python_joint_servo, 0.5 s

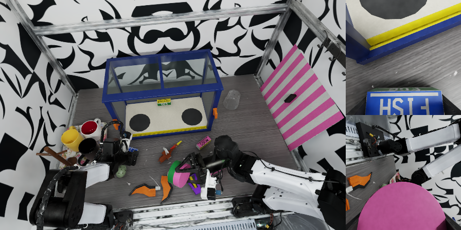R joints 45 62 23 19 -53 -96, 106 -5 200, -18 96 -20, 14 23 96, 86. L joints -11 84 21 13 8 10, 302 226 16, 59 -25 -77, -39 -92 0, 76. Camera -93 30 889, 56 -4 -83, -10 -99 -3
right.servo_j([0.791, 1.083, 0.394, 0.338, -0.933, -1.674])
right.gripper.move(0.086)
left.servo_j([-0.187, 1.470, 0.369, 0.230, 0.145, 0.174])
left.gripper.move(0.076)

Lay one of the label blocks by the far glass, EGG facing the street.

right.gripper.move(0.045)
left.servo_j([-0.186, 1.301, 0.447, -0.050, 0.142, 0.170])
left.gripper.move(0.035)
